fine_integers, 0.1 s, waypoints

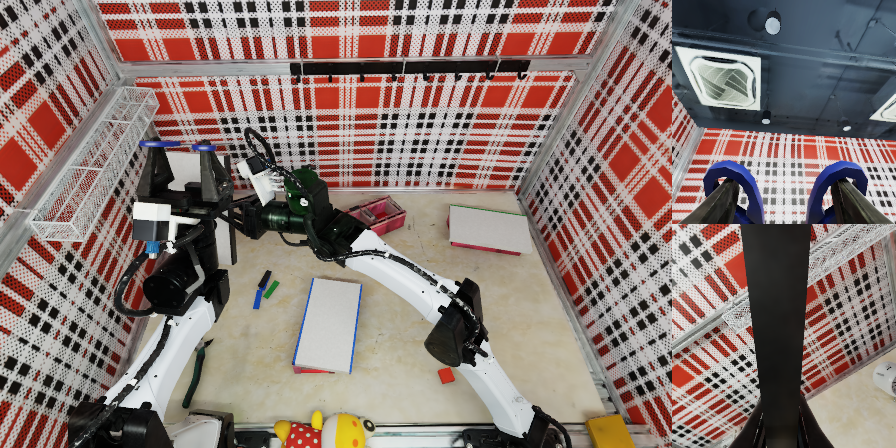R 353 276 369, 19 98 -6, 84 -19 -50, 16. L 277 267 581, 40 -5 92, -13 -99 0, 64. Camera -112 57 890, 63 0 -77, -1 -100 -1
35274,27567,36929,-15624,-7103,-9372,1592,27679,26724,58098,6205,-430,29547,6446

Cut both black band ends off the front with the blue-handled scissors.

35473,26891,37229,-15478,-7077,-9402,0,27650,26703,58080,6245,-413,29574,2448
